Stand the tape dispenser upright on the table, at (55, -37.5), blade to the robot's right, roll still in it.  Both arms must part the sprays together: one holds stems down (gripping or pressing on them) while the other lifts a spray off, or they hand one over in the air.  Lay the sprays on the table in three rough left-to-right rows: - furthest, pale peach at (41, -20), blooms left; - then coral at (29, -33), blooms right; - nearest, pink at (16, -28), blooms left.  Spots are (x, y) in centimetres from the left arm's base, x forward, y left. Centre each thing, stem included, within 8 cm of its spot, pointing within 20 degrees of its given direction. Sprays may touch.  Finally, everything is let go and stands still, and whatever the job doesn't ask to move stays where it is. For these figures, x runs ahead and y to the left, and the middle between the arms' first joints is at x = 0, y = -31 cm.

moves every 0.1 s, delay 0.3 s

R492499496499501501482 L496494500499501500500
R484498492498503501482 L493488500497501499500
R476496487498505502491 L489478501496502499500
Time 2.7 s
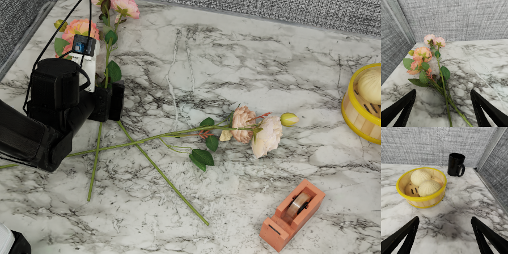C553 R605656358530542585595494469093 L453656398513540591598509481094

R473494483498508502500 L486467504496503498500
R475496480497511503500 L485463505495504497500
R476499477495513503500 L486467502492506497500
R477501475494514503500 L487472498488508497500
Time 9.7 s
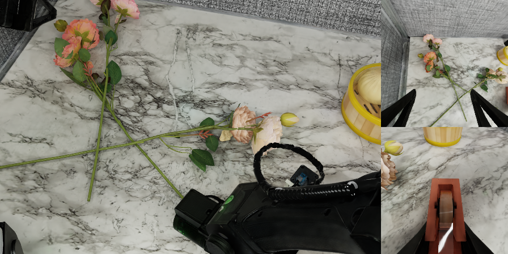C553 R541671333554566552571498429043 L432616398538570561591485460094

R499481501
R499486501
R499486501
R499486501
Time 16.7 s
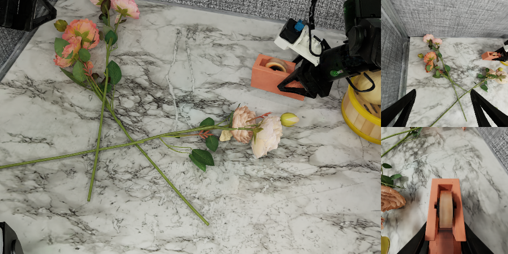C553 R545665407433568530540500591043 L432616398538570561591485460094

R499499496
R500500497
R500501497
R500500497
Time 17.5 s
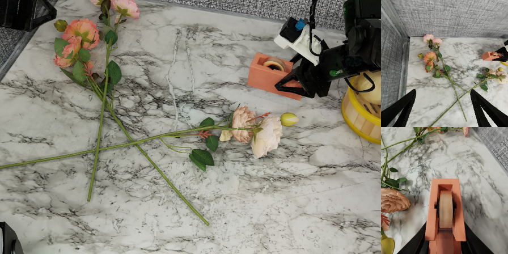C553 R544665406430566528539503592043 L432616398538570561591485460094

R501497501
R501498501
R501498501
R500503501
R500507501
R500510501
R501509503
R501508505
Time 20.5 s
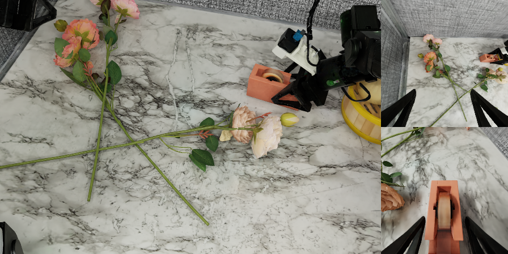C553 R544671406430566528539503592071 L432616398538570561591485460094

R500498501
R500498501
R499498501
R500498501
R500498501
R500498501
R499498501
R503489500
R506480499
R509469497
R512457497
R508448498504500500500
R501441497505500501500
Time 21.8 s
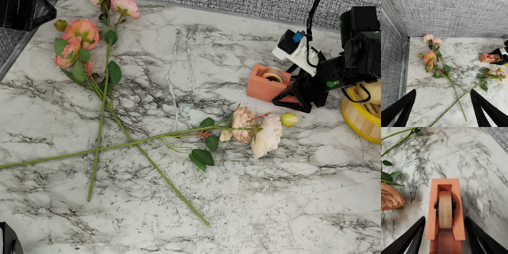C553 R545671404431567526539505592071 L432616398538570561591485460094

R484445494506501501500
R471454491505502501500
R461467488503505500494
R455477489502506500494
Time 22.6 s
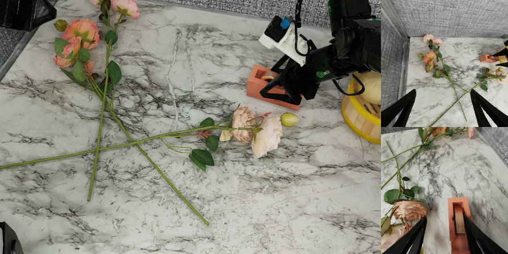C553 R533659399433568529544506590062 L432616398538570561591485460094

R458481499498523507491
R460480502498525508500
R462479504499527508500
R463474507500527508500
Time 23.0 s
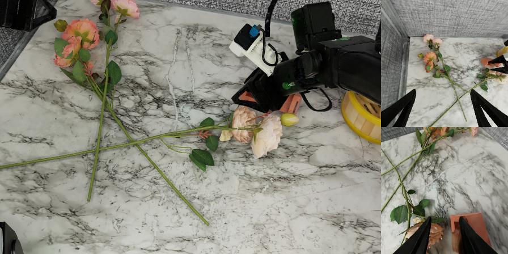C553 R519661393436569533556513582047 L432616398538570561591485460094

R464472507501527509500
R463472505501527509500
R464475503500527510494
R464476503500527510494
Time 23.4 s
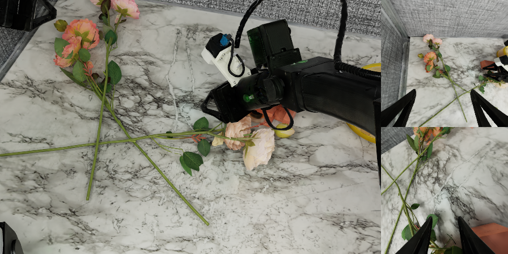C553 R505663390441570540572522566045 L432616398538570561591485460094

R464478504500526510495
R464481504500526510500
R463483506501526511500
R463489507501526511500
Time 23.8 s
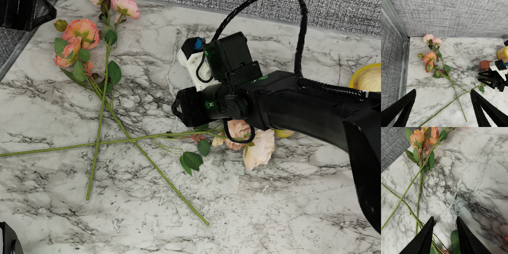C553 R491663386447570548583529548039 L432616398538570561591485460094

R464496506500526511500
R465498505500526510500
R477494508501520508500
R480493508501519508500
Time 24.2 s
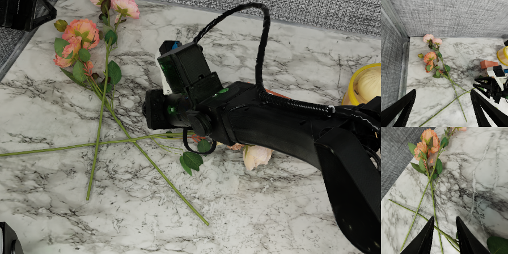C553 R477661383452567556588537530038 L432616398538570561591485460094

R483493507501518507500
R484495508502517506500
R490498507502513504500
R490500504501511503495
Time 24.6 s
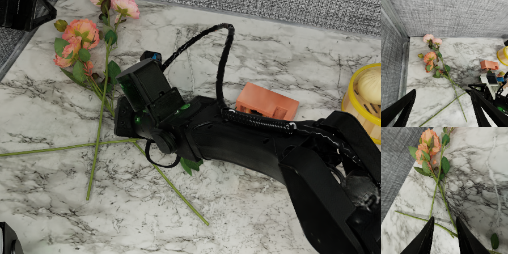C553 R467662382457565562588545515038 L432616398538570561591485460094

R492500505502509502495
R492498507502509502500
R493499506502508502500
R493499506503507502500
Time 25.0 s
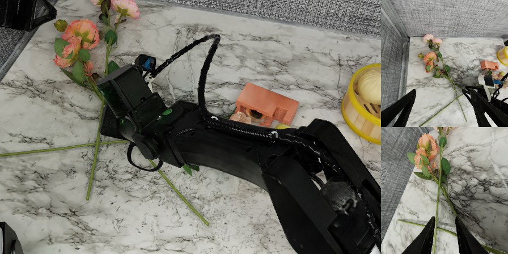C553 R463663382460564566588548506034 L432616398538570561591485460094

R493499505503506501500
R493499505503506501500
R494497506503506501500
R496496505503505501500
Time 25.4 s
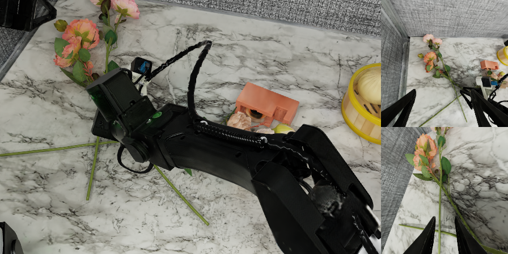C553 R461665382462564567587549502034 L432616398538570561591485460094

R499495506503504500500
R501495506503503500500
R500494507503503500500
R500495507503503500500
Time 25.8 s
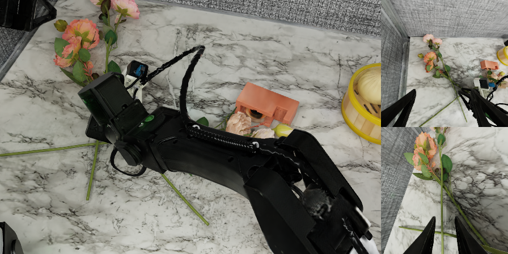C553 R459665382463564568587550500034 L432616398538570561591485460094

R500495506503502500500
R501498503
hold
hold
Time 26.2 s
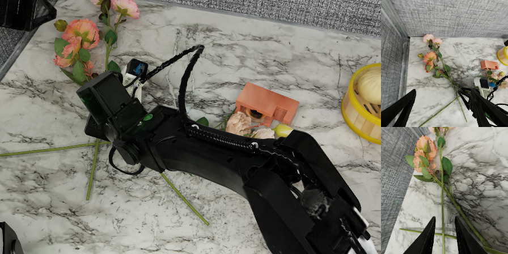C553 R459664383465563569586550499034 L432616398538570561591485460094

hold
hold
R494506501
R489512503
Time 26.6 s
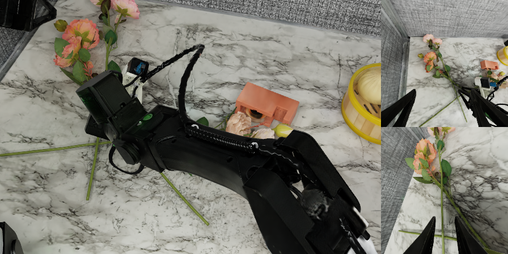C553 R459664383466562570587550498034 L432616398538570561591485460094

R483518504
R480521503
R483519501
R487515500
R495508499
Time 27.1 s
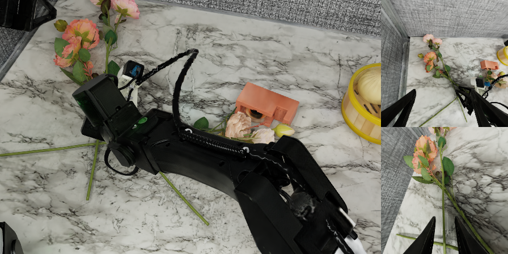C553 R455669386465561571586551499034 L432616398538570561591485460094

R500508497498501498500
R503507496497501498500
R503507496497501498500
R502507496497500498500
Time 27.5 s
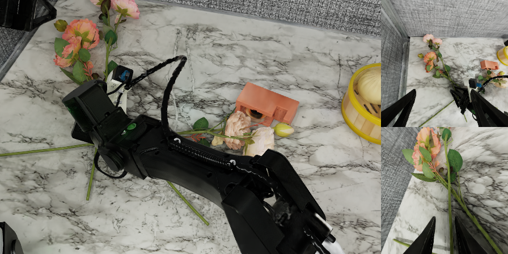C553 R451671387464559572586552500034 L432616398538570561591485460094

R502507496497500498500
R502507496497500498466
R501506497498500499466
R500504498499500500488
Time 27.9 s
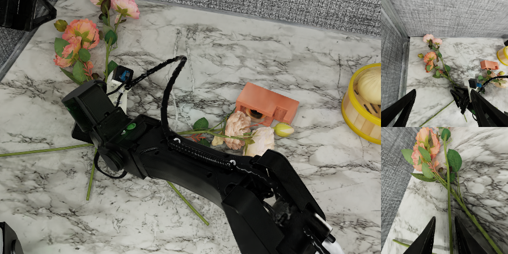C553 R451671387465560572586551500034 L432616398538570561591485460094

R500502499
R500502499
R500502499
R501497498
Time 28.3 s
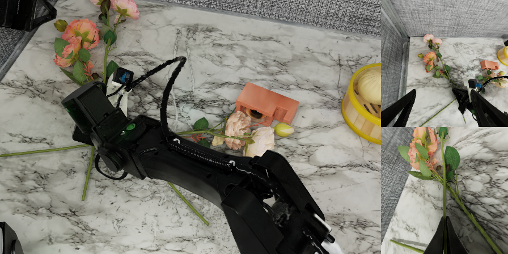C553 R451672386465561571587550499002 L432616398538570561591485460094

R501491497
R504480495
R506468493
R513459489
R518452486
R526452483500499501498
R530453482
R531457482502497504498
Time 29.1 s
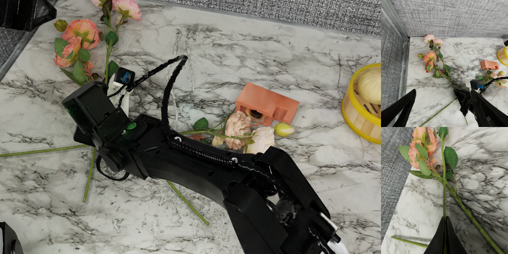C553 R455670383467564569588548498002 L432616398538570561591485460094

R529459482503496505498
R517462491504497506498
R517464495505497506498
R516466496506497506498
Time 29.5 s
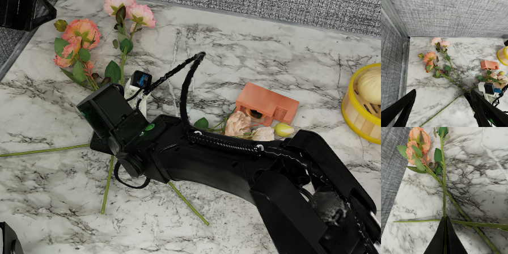C553 R465665373468568566589545497002 L432616398538570561591485460094

R519466494506496506498
R512465498506497506498
R509466500506497506498
R508467501507497506498
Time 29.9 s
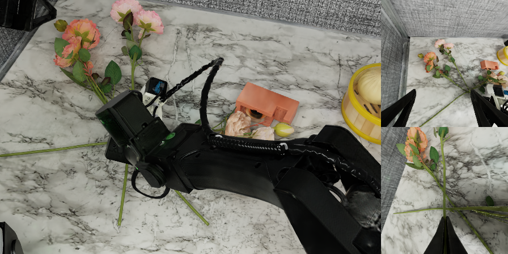C553 R471665368466569564589545499002 L432616398538570561591485460094

R509467500507496505498
R508466501507496505498
R506466502507497505498
R505466502508497506498
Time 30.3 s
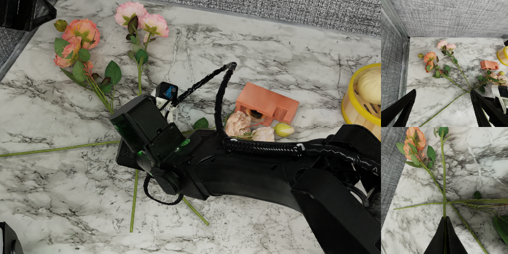C553 R475664366465569564589545500002 L432616398538570561591485460094

R505467502508497506498
R505466503508497506498
R503466505508497506498
R500465507507498506498
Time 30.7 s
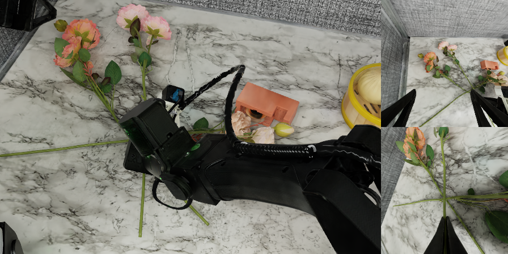C553 R478665364464569563589545502002 L432616398538570561591485460094

R499465508507498506498
R498465508507498506498
R498465508507498506498
R498465508508498505498
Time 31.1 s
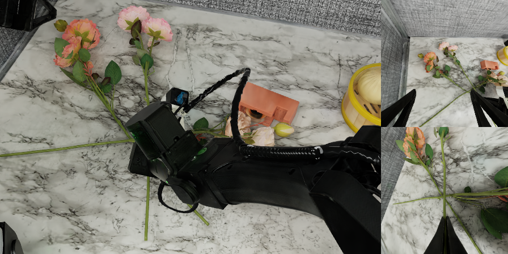C553 R479665363463568563589545503002 L432616398538570561591485460094

R498468507507499505498
R497475506506499504498
R498488503504500502498
hold
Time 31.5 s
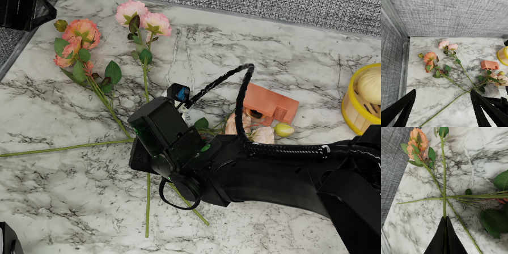C553 R479659364461565565588548505002 L432616398538570561591485460094

R501505500
R502505500
R501504500
R501504500
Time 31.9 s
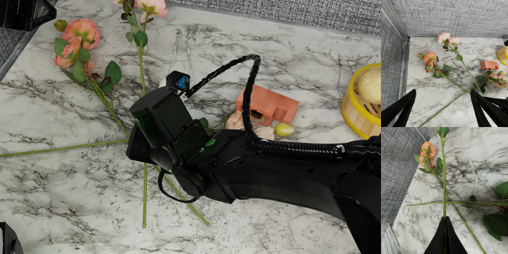C553 R478655365458562567586550508002 L432616398538570561591485460094

R501504500
R501504500
R501504500
R500504499
R500504499
R500504499
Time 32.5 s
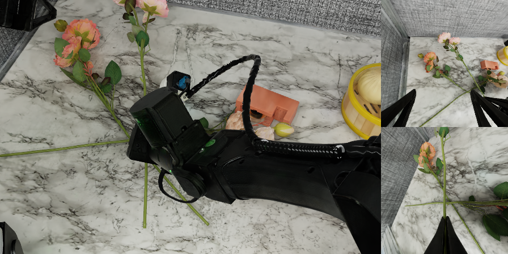C553 R478655365459562567587549508002 L432616398538570561591485460094

R500504499
R500504499
R511503492501496500498
R522502484504491501498
R531498477506485503498
R528479480510480508498
R520463484513476513498
R514460483514473514498
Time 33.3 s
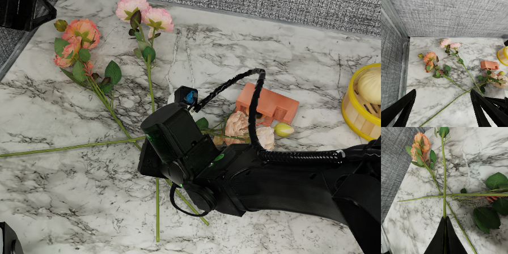C553 R487665358460567563589544510002 L432616398538570561591485460094

R513465479511471512498
R514472475509470510498
R516476472506470508498
R518480469505471507498
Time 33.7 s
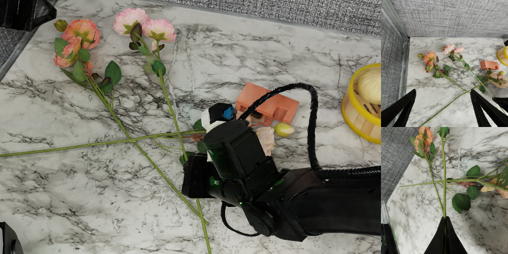C553 R499662352444560557582549529002 L432616398538570561591485460094

R519482467504471506498
R520486465503471505498
R522490463501471504498
R523493460500471502498
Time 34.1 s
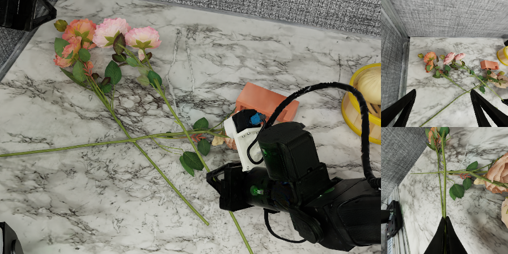C553 R509660345431557545572551547002 L432616398538570561591485460094

R525496458498471501498
R526498456498472501498
R527500454497472501498
R527501452496472501498
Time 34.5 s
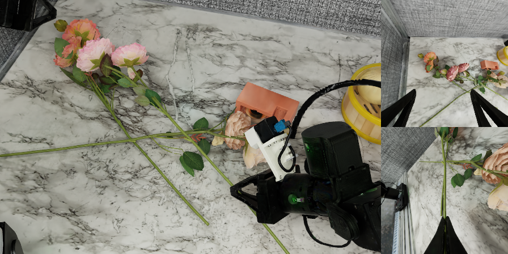C553 R518659338424557531561550561002 L432616398538570561591485460094

R526501452496473501498
R525497454496473502498
R524494458497474504498
R522493461497476505498
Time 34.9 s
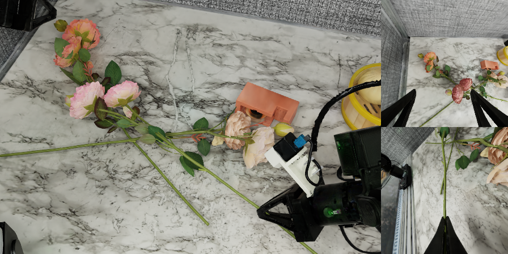C553 R530664328423562513551549571002 L432616398538570561591485460094

R514494465495481505498
R508497468494485506498
R504498475495488507498
R503497482495492507498
